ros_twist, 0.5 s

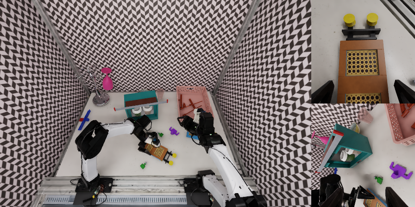R 297 -202 207, 71 50 -50, -8 -65 -76, 63. L 205 -29 41, -33 -58 -75, -86 51 -1, 91. Camera -119 -55 878, 64 1 -77, 0 -100 -1

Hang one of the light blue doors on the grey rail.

right_twist: {linear: {x: 0.000, y: 0.000, z: 0.000}, angular: {x: 0.00, y: 0.00, z: 0.00}}
right_gripper: {position: 0.063}
left_twist: {linear: {x: -0.003, y: -0.005, z: -0.009}, angular: {x: 0.00, y: 0.00, z: 0.00}}
left_gripper: {position: 0.092}
